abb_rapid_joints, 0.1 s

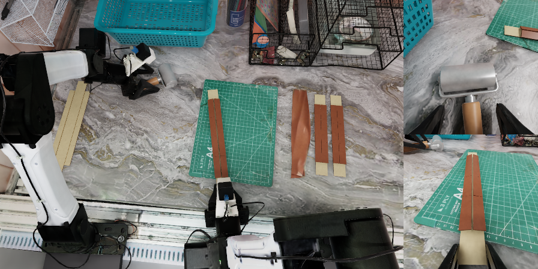R joints 96 115 43 -18 65 89, 123 -29 12, 90 8 -42, 9 -100 1, 29. L joints 1 126 76 -21 50 61, 441 178 23, 22 -76 -62, -95 -32 5, 64. Camera -1 -3 721, 36 4 -93, 2 -100 -4
T_ROB_R: MoveAbsJ [95.9,114.7,42.8,-17.8,65.3,89.3], vmax, fine, tool0;
T_ROB_R: g_MoveTo 29.2;
T_ROB_L: MoveAbsJ [0.6,125.6,76.4,-20.8,49.7,61.4], vmax, fine, tool0;
T_ROB_L: g_MoveTo 63.8;

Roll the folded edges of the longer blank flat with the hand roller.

T_ROB_R: g_MoveTo 0.0;
T_ROB_L: MoveAbsJ [-0.6,120.9,67.1,-6.8,45.4,52.2], vmax, fine, tool0;
T_ROB_L: g_MoveTo 63.6;
